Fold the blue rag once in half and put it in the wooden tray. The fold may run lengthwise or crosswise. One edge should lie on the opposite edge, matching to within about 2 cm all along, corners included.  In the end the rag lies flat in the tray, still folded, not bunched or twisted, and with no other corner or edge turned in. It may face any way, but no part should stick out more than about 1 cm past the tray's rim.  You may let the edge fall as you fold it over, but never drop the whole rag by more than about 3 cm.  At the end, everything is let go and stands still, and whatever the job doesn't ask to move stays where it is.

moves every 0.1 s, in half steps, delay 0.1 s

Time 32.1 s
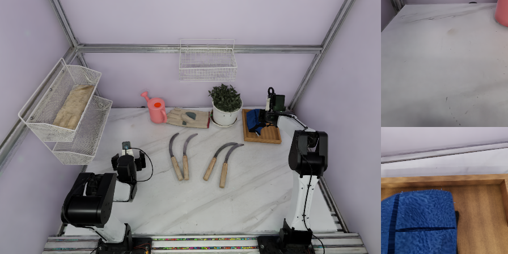C551 R604704435511569572599498487009 L429704375473536589596507526093

R529542502496494501491
R525540502
R522546501
R516550502
R516554500494496501491
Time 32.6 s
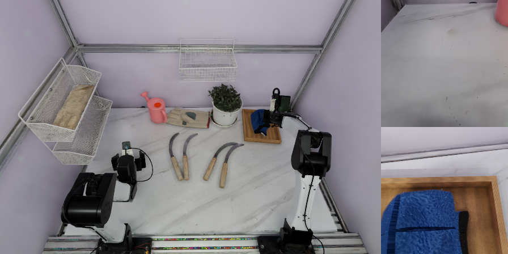C551 R608704435509568572599499488009 L429704375473536589596507526093

R518554499
R520554499
R518552499
R512548500
R508546501
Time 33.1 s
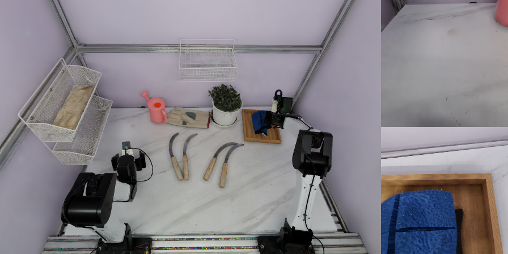C551 R610706435509569572599499489009 L429704375473536589596507526093

R504542501
R504542501
R506542499
R504542499
R504538499
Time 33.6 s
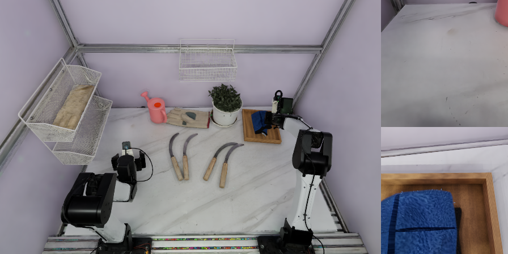C551 R611708435509569572599499489009 L429704375473536589596507526093

R502524498
R500510498
R499508496
R499508496
R499506496
R499506496
R499506496
R499506496
R500504498
R500504498
R500504498
R500504498
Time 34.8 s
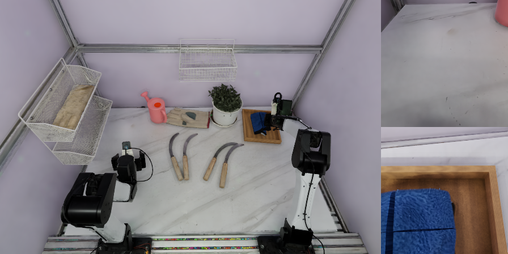C551 R611711435508570571599499490009 L429704375473536589596507526093

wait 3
R500502498500500498525
R500502498500500500525
R500500498500502500520
hold
R500496502
R500494502
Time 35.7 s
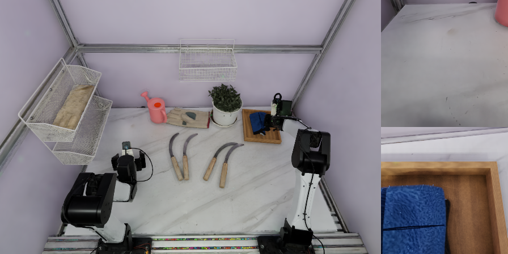C551 R611712434508570571599499490032 L429704375473536589596507526093

R501472504506502499500
R501450506510500498500
R501418508516500498500
R501386508522502497500
R494350487518502497500
R485322466514502498500
R488350472512500498500
R483382456508502499500
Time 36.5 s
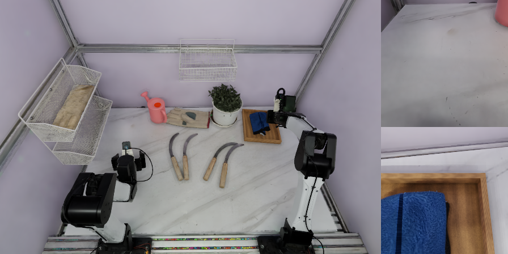C551 R610695431508568573599499490032 L429704375473536589596507526093

R477418443502502500500
R471434430498502500500
R476432447
R482424458506502499500
R488430463508502499500
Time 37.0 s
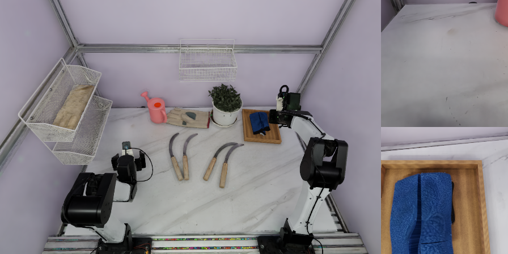C551 R607689421508571570599499490032 L429704375473536589596507526093

R490440461506502499500
R488442463506502499500
R490442473508502499500
R490444477510502500500
R491446481510500500500
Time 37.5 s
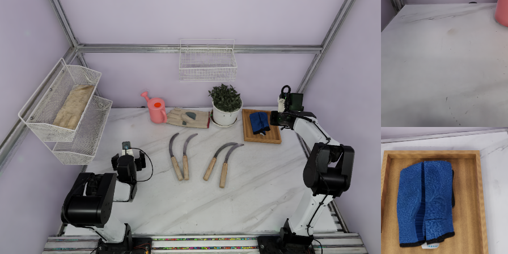C551 R606686414508573568599498490032 L429704375473536589596507526093

R491446481510502500500
R492444485510502498500
R491444483510502498500
R492448489510500498500
R493452493510500498500
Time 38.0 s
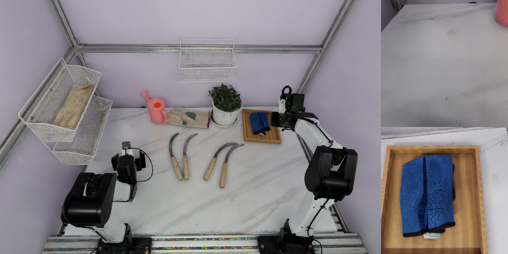C551 R605684411508573568599499490032 L429704375473536589596507526093

R495454497512500500500
R496454499512500500500
R496454499512500498500
R496450503512502498500
R496454503512502498500
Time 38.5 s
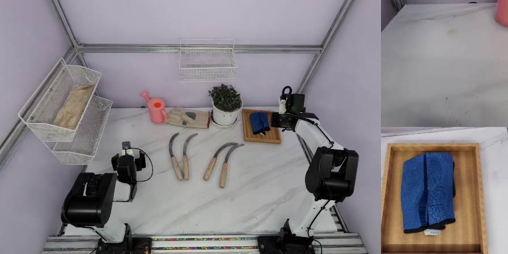C551 R605683410508573568599499490032 L429704375473536589596507526093

R496468503508500499500
R499484504
R501494506
R501496506
R501496506
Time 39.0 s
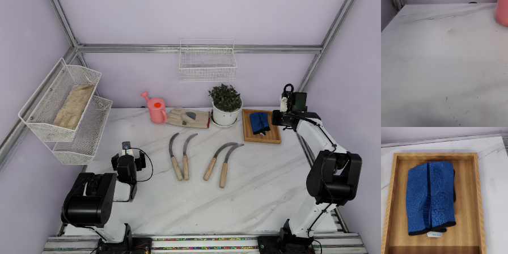C551 R604679410509570570599498490032 L429704375473536589596507526093

R501498506
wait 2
R500504502
R500504502
R500506500
R500506500
R500506500
R500506500
R500506500
R500506500
R500506500
R500506500
R500506500
R500506500
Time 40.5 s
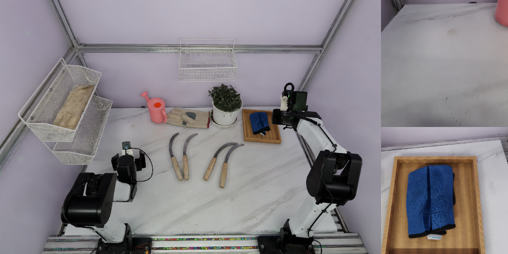C551 R604678411509570571599498489032 L429704375473536589596507526093

hold
hold
hold
hold
hold
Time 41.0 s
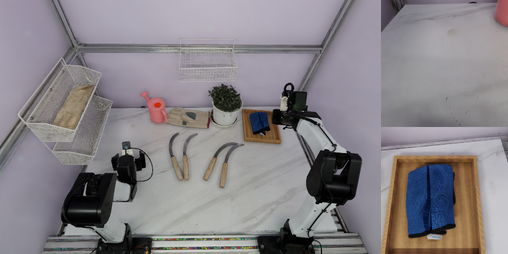C551 R604678411509570571599498489032 L429704375473536589596507526093

done
